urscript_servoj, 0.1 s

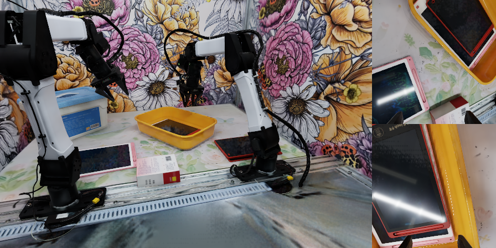R joints 20 119 111 -74 -5 1, 395 -142 134, 11 12 -99, 34 -94 -8, 45. L joints -15 87 88 -74 22 -10, 285 158 222, 16 -43 -89, -19 -90 40, 59. Camera -489 86 411, 90 -22 -39, -23 -97 0
servoj([0.3463, 2.0744, 1.9420, -1.2994, -0.0810, 0.0162]) # right
rq_move(132) # right
servoj([-0.2675, 1.5189, 1.5392, -1.2892, 0.3820, -0.1805]) # left
rq_move(94) # left

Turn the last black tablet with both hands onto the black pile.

servoj([0.4134, 1.9634, 1.7706, -1.1922, 0.0226, 0.4666]) # right
rq_move(126) # right
servoj([-0.3884, 1.6947, 1.6790, -1.1481, 0.2487, -0.0967]) # left
rq_move(92) # left
